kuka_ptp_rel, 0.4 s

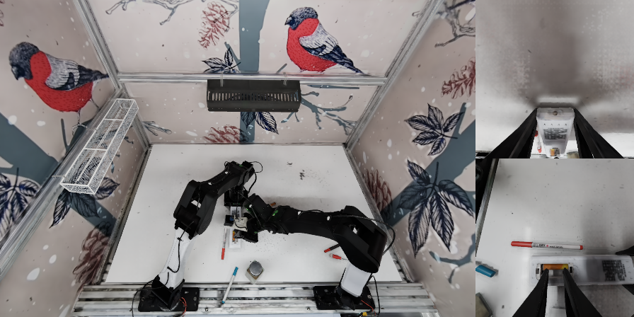R joints 52 105 60 -12 -21 -29, 215 71 44, 1 62 -79, 100 -4 -1, 19. L joints -32 130 103 -68 4 -31, 342 75 15, -12 2 -99, -2 -100 -1, 49. Camera -99 85 884, 64 -2 -76, -1 -100 2

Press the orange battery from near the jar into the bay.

R: GRIP(18.4)
L: GRIP(5.8)
